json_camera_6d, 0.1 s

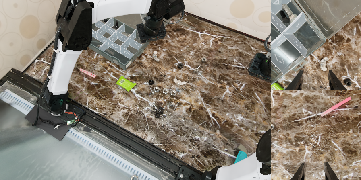R 428 -61 646, 20 9 98, 88 42 -22, 31. L 58 -212 772, -3 18 98, 97 -24 8, 43. Camera 696, 0 -45 -89
{"right": {"position": [0.428, -0.061, 0.646], "rotation": [0.426, -0.904, -0.005, 0.882, 0.417, -0.219], "gripper": 0.031}, "left": {"position": [0.058, -0.212, 0.772], "rotation": [-0.252, -0.954, 0.162, 0.967, -0.242, 0.077], "gripper": 0.043}}

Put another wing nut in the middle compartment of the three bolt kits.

{"right": {"position": [0.428, -0.061, 0.646], "rotation": [0.426, -0.905, -0.005, 0.882, 0.417, -0.218], "gripper": 0.031}, "left": {"position": [0.088, -0.184, 0.793], "rotation": [-0.204, -0.971, 0.124, 0.976, -0.193, 0.098], "gripper": 0.044}}
